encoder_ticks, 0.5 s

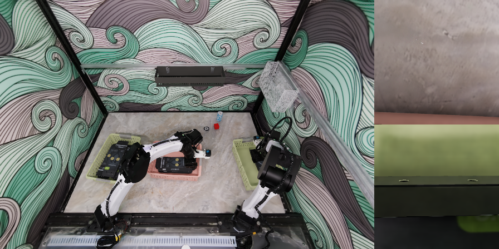R joints -30 106 64 -32 0 -38, 336 -493 25, 26 -14 -96, 13 -98 17, 75. L joints -48 136 112 -54 12 40, 309 -101 26, -2 -30 -96, -100 0 2, 70. Camera -133 -66 883, 65 1 -76, 0 -100 -1
1712,3253,2778,1689,2045,1616,75,1502,3601,3324,1438,2187,2503,70

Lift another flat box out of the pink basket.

1712,3253,2776,1689,2045,1616,80,1509,3615,3362,1413,2191,2509,53
